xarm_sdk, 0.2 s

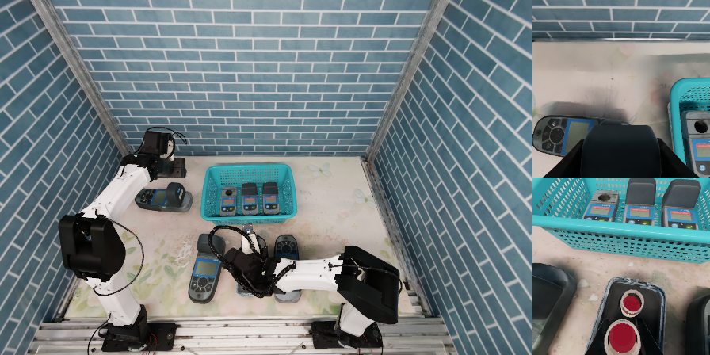R 243 -11 91, 79 16 -59, 19 -98 -1, 24. L 496 260 197, 64 1 -77, 1 -100 0, 63. Camera -131 -52 890, 64 -2 -76, -2 -100 1
right.set_servo_cartesian([242.8, -10.7, 91.2, -179.4, -53.9, 10.7])
right.set_gripper_position(212)
left.set_servo_cartesian([496.3, 260.2, 197.4, 179.8, -39.6, 0.9])
left.set_gripper_position(571)

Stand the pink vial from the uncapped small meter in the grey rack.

right.set_servo_cartesian([242.5, -11.4, 86.8, -180.0, -53.7, 11.1])
right.set_gripper_position(114)
left.set_servo_cartesian([496.6, 252.7, 194.8, 179.9, -39.6, 0.9])
left.set_gripper_position(477)
